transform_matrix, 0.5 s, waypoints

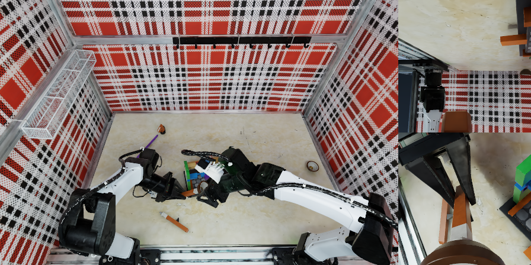R 186 39 200, 12 69 -71, 85 -44 -29, 78. L 199 123 124, -16 -81 -56, 99 -17 -3, 14. Camera -121 64 886, 64 -1 -77, -1 -100 0
right matrix: 0.517 0.848 0.118 0.186 0.572 -0.445 0.689 0.039 0.637 -0.289 -0.715 0.200; gripper: 0.078
left matrix: 0.071 0.985 -0.156 0.199 0.555 -0.169 -0.814 0.123 -0.829 -0.029 -0.559 0.124; gripper: 0.014

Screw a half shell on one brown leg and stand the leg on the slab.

right matrix: 0.571 0.820 0.041 0.201 0.615 -0.461 0.640 -0.010 0.543 -0.341 -0.767 0.223; gripper: 0.079
left matrix: 0.378 0.916 -0.134 0.211 0.774 -0.392 -0.497 0.112 -0.508 0.084 -0.857 0.145; gripper: 0.000
